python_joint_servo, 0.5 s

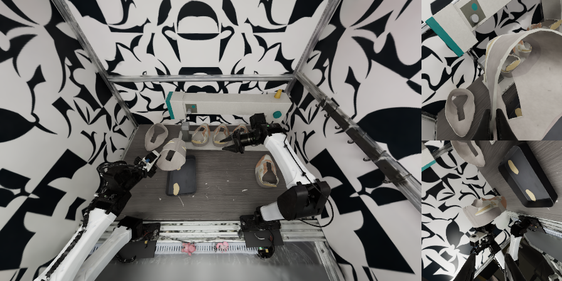R joints 5 85 85 -65 -61 62, 299 -133 300, 13 89 -45, -61 -28 -74, 30. L joints -13 40 32 -3 14 34, 283 190 256, 85 -48 -23, -53 -70 -49, 6. Camera -71 -41 802, 62 -5 -78, -7 -100 1
right.servo_j([0.089, 1.484, 1.479, -1.136, -1.063, 1.086])
right.gripper.move(0.030)
left.servo_j([-0.221, 0.704, 0.558, -0.056, 0.242, 0.595])
left.gripper.move(0.006)

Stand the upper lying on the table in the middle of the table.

right.servo_j([0.122, 1.547, 1.569, -1.253, -1.126, 1.120])
right.gripper.move(0.031)
left.servo_j([-0.368, 0.737, 0.452, 0.379, 0.323, 0.599])
left.gripper.move(0.000)
